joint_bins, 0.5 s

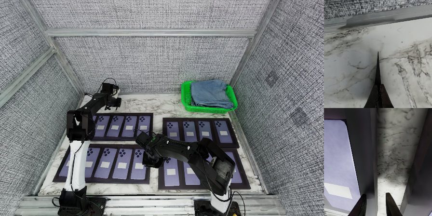R joints 53 110 70 -43 -12 54, 187 8 33, -9 20 -98, 0 -98 -20, 27. L joints 0 151 127 -32 4 6, 635 289 22, 56 -7 -83, -13 -99 -1, 5. Camera -47 -58 800, 64 2 -77, 3 -100 0

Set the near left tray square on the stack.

128 128 128 128 128 128 77 128 128 127 129 128 129 0
